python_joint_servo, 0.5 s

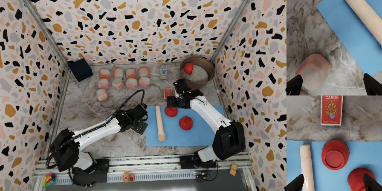R joints 19 88 66 -50 2 21, 319 -200 124, 30 7 -95, -2 -100 -8, 93. L joints -55 88 62 -44 -6 -17, 213 37 111, 29 -22 -93, -59 -81 1, 93. Camera -89 21 978, 49 -3 -87, -4 -100 1
right.servo_j([0.330, 1.543, 1.157, -0.874, 0.029, 0.360])
right.gripper.move(0.093)
left.servo_j([-0.958, 1.538, 1.086, -0.765, -0.113, -0.305])
left.gripper.move(0.093)

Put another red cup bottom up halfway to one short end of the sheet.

right.servo_j([0.385, 1.508, 1.063, -0.824, 0.122, 0.413])
right.gripper.move(0.094)
left.servo_j([-0.937, 1.271, 0.871, -0.832, -0.187, -0.468])
left.gripper.move(0.094)
